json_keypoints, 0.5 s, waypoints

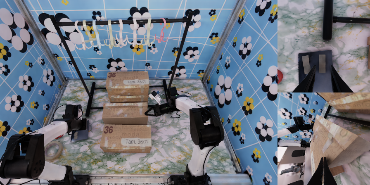R 335 -93 137, -5 92 -40, 46 -33 -82, 0. L 314 310 41, 46 4 -89, 8 -100 0, 35. Camera -118 -51 879, 64 1 -77, 0 -100 -1
{"right": {"points": [341.4, -203.3, 184.4, 330.8, -90.0, 144.9, 339.9, -96.7, 128.4]}, "left": {"points": [258.8, 305.7, 147.1, 316.3, 282.8, 40.7, 311.7, 337.5, 40.6]}}

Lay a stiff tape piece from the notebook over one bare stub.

{"right": {"points": [340.2, -203.3, 179.6, 331.8, -92.9, 132.3, 341.1, -100.8, 116.5]}, "left": {"points": [258.0, 306.8, 123.2, 315.1, 283.2, 16.7, 310.5, 339.0, 16.5]}}
